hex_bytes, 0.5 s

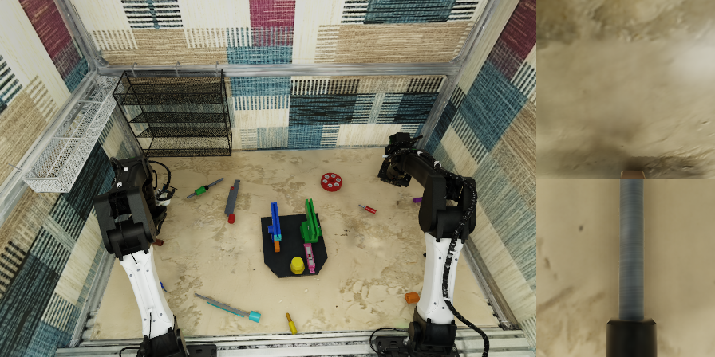R 441 828 707, 22 88 42, 88 0 -47, 19. L -389 829 502, -9 96 -25, 96 2 -29, 46. Camera 872, -1 76 65, 100 1 0

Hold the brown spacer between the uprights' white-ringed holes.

800800800800800800F3E7E98158667E57DF80C80E
